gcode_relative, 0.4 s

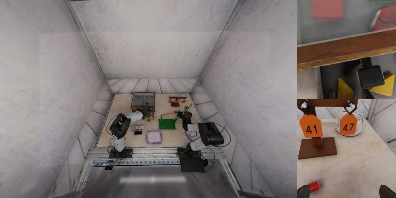R 382 -342 95, 89 -26 -37, -25 -96 8, 88. L 392 74 64, 58 -13 -81, -21 -98 0, 33. Camera -117 59 902, 65 -1 -76, -1 -100 0

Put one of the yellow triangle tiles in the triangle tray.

T2 G91 G1 X0.1 Y0.5 Z-0.9 A0.0 B0.0 C0.0 S32.9
